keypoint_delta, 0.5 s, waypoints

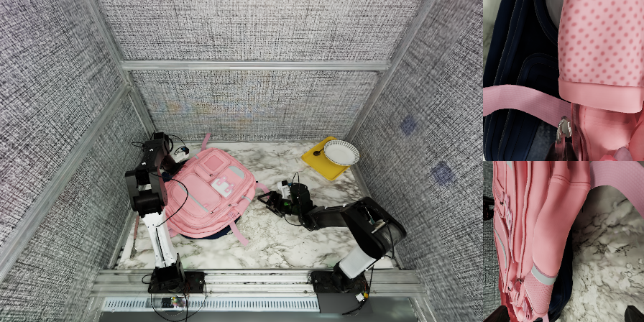R 105 812 429, -79 45 41, 49 87 0, 86. L -327 813 596, 6 98 20, 81 7 -58, 5. Camera 886, 0 77 64, 100 0 0

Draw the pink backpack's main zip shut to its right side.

R475535524529439550477468528 L499500500498500503505501497
